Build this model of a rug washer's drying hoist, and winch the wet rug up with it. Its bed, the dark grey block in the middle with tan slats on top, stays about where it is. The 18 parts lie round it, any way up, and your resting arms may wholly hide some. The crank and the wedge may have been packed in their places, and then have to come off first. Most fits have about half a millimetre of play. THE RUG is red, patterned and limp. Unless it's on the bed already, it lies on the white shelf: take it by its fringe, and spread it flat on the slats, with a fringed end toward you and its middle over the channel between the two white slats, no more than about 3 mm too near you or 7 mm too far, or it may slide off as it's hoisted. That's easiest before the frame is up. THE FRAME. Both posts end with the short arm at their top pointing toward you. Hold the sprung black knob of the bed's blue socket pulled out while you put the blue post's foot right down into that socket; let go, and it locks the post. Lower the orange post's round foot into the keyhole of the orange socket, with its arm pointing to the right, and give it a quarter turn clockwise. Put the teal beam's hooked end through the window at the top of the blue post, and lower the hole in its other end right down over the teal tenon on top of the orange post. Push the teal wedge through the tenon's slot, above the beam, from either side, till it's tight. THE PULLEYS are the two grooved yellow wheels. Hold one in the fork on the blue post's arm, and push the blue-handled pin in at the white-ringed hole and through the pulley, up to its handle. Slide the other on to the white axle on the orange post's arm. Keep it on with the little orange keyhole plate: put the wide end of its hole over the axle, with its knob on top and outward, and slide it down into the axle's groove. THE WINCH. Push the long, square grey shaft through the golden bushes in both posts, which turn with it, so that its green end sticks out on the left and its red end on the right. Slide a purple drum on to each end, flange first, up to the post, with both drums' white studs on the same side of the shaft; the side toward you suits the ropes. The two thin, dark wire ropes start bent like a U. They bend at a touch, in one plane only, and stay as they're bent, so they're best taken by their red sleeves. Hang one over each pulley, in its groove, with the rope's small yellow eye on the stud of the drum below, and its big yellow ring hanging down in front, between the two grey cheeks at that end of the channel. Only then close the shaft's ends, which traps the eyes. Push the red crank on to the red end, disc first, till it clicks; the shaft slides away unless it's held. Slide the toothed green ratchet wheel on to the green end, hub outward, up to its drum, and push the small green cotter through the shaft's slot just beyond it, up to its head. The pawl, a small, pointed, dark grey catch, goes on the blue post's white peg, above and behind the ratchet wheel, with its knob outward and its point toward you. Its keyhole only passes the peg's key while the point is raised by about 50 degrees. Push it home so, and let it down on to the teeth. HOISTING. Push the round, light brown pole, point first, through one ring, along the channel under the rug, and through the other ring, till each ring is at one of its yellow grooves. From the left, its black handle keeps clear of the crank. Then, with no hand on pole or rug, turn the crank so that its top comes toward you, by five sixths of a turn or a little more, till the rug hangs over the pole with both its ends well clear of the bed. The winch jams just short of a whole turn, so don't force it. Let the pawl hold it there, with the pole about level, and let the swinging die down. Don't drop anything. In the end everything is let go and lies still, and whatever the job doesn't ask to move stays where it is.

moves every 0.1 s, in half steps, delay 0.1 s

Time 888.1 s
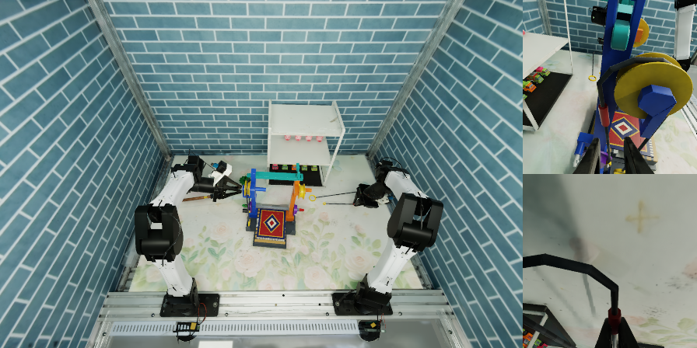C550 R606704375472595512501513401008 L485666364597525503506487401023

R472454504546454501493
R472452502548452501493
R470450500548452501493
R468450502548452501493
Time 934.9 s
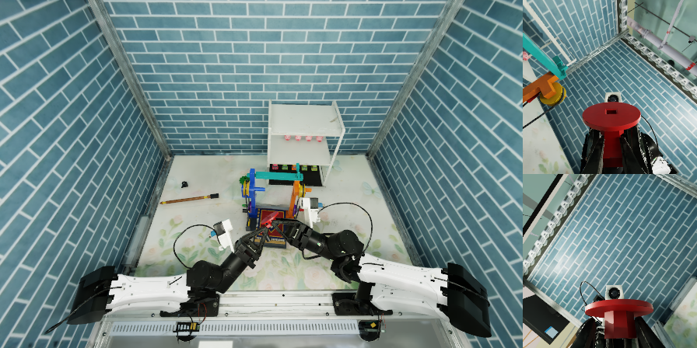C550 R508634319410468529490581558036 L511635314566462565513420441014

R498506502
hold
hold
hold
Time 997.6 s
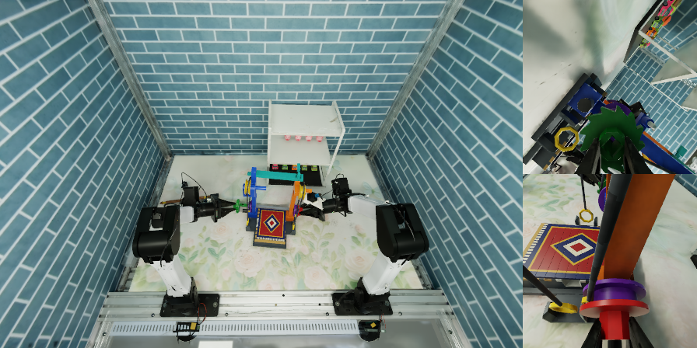C550 R544701367413548510506491599024 L477697370589531532504422562022

hold
hold
L504500500
L506500500
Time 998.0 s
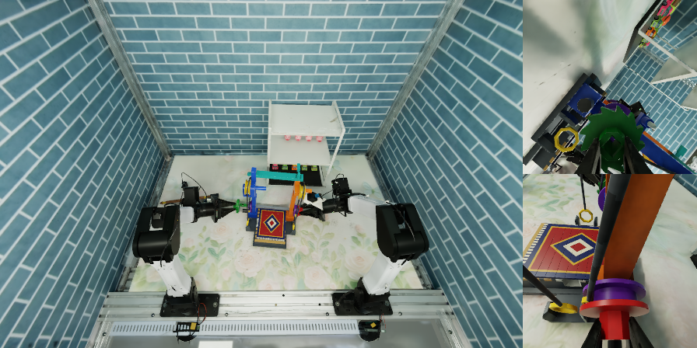C550 R544701367413548510506491599024 L477697370590530532504422562022

hold
L498492506502500502490
L495486510502500506490
L495486510
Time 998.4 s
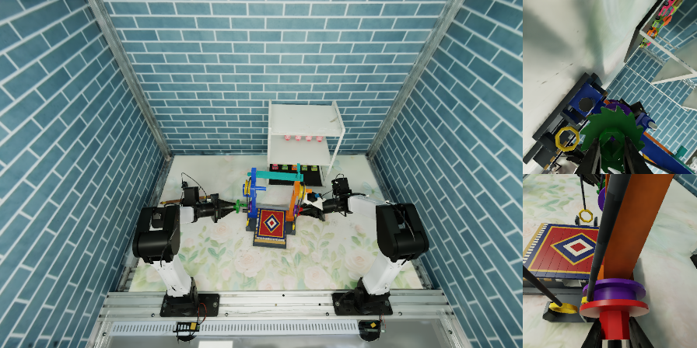C550 R544701367413548510506491599024 L477697370590531532504422563022

L495486510504500504490
L495490508504498504490
L497490508506498504490
L497488510506498504490
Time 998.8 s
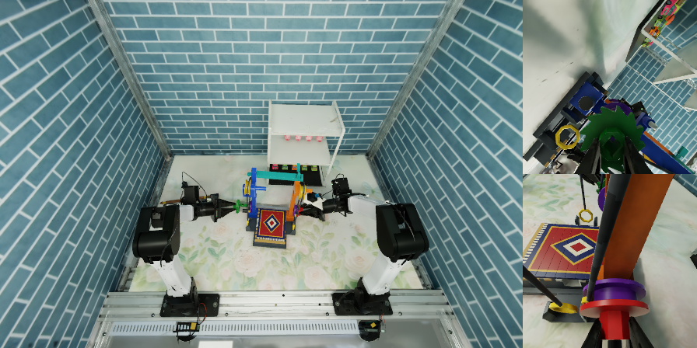C550 R544701367413548510506491599024 L477696370590532531506423564022

L497488510506498504490
L497488510506498502490
L497490510506498502490
L498490506
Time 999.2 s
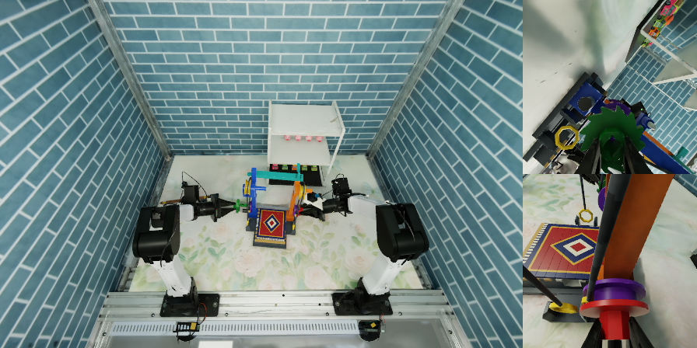C550 R544701367413548510506491599024 L477696370590532531506423563022

L498490506
L498490506
L498492506
L500496504
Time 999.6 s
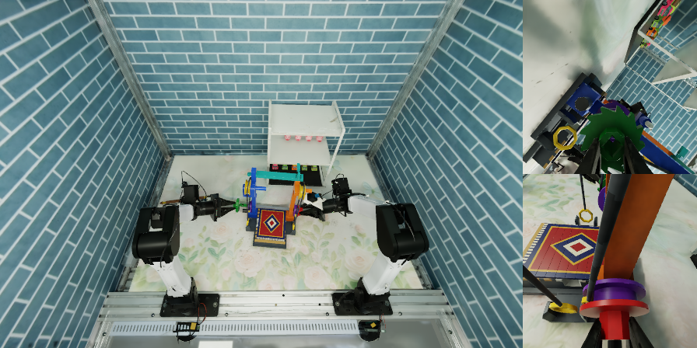C550 R544701367413548510506491599024 L477695371589532532506422562022

hold
hold
hold
hold
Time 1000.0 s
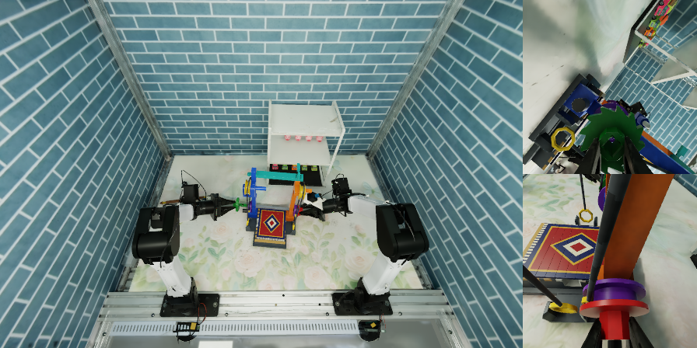C550 R544701367413548510506491599024 L477695371589532532506421561022

hold
L502502498
hold
L502502498
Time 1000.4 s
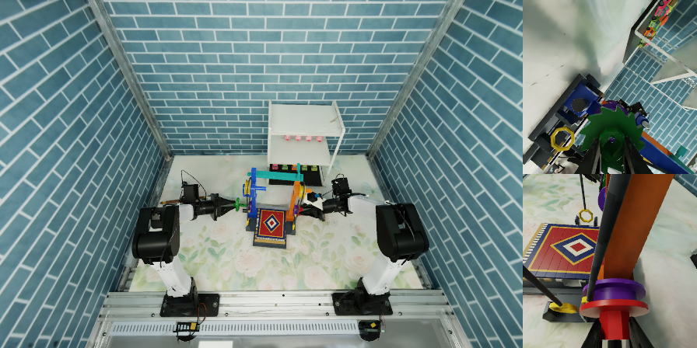C550 R544701367413548510506491599024 L477695371589532532506421561022

L502502498
L500504496
L500504496
L500504496
L502504496
L502504496
L500504496
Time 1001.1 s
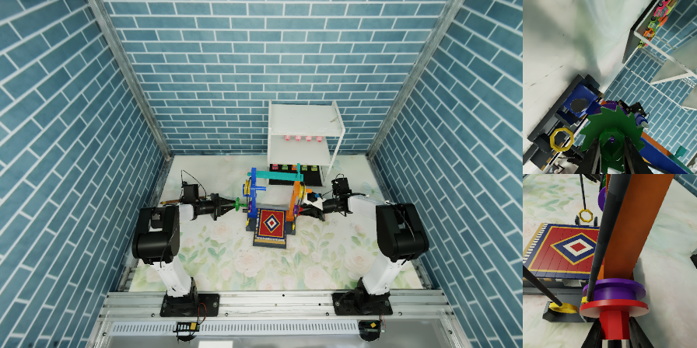C550 R544701367413548510506491599024 L477695371589532533506421561022

hold
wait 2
L508500499
L512500499
L512500499
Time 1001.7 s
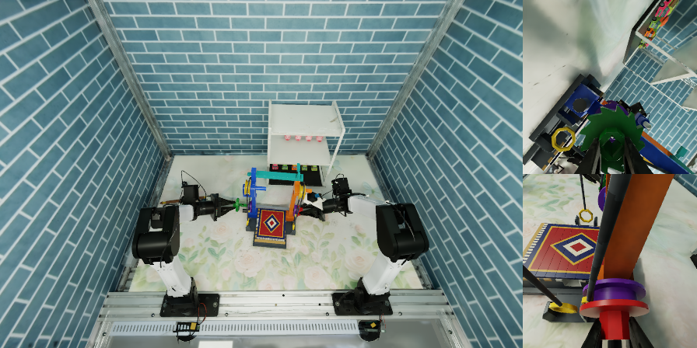C550 R544701367413548510506491599024 L477695371589532533506421561022

L516498499
L516498501
L516498501
L518498501
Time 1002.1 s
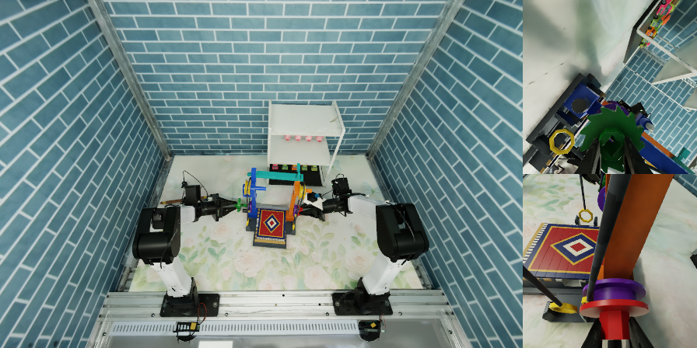C550 R544701367413548510506491599024 L479695371589532533506421561022

L518498499
L514498501
L516498501
L518498501
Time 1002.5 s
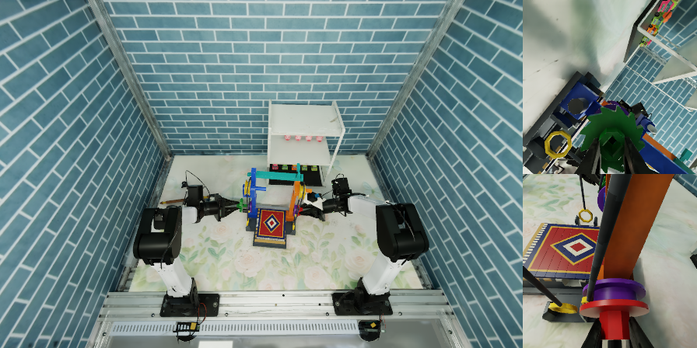C550 R544701367413548510506491599024 L481695371589532532506421561022

L516500499
L516498501
L518498501
L516498501
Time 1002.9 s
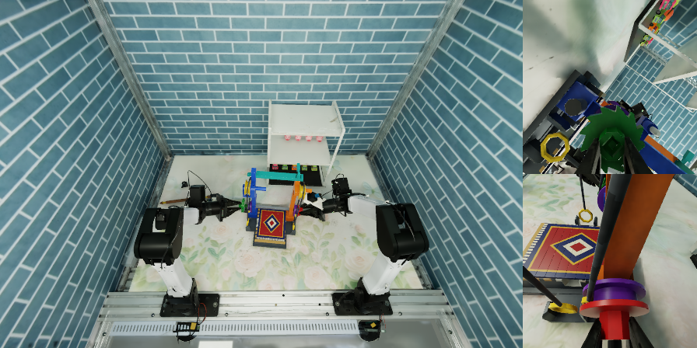C550 R544701367413548510506491599024 L483695370589532532506421561022

L516498499
L516498501
L514498501
L518498501
